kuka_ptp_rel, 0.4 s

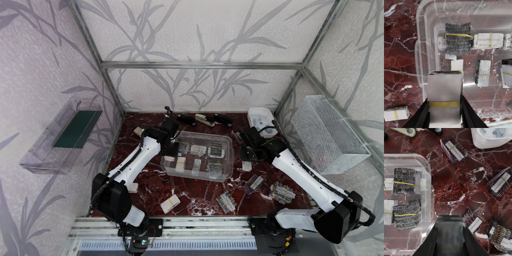R joints 29 75 69 -61 17 34, 278 -200 187, 46 -7 -88, -14 -99 0, 31. L joints -24 87 76 -61 -4 -15, 308 174 163, 31 -7 -95, -17 -99 2, 45. Camera -120 76 883, 63 -1 -77, -1 -100 1

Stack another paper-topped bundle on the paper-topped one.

R: GRIP(22.1)
L: PTP_REL {A1 -4.34, A2 4.00, A3 -5.67, A4 9.86, A5 -1.39, A6 -4.37}
L: GRIP(0.0)
